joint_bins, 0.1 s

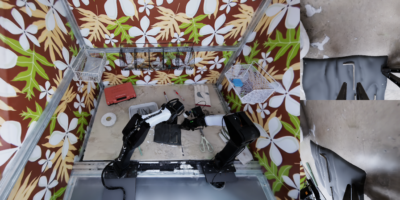R joints 14 100 41 -9 -40 32, 277 -120 17, 12 68 -73, -12 -72 -69, 0. L joints -51 119 93 -50 -6 -41, 298 -35 74, 23 -12 -97, -20 -98 7, 15. Camera -118 114 892, 61 -1 -79, -5 -100 -2

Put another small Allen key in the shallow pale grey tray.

128 128 128 129 128 128 0 126 130 128 128 127 126 43
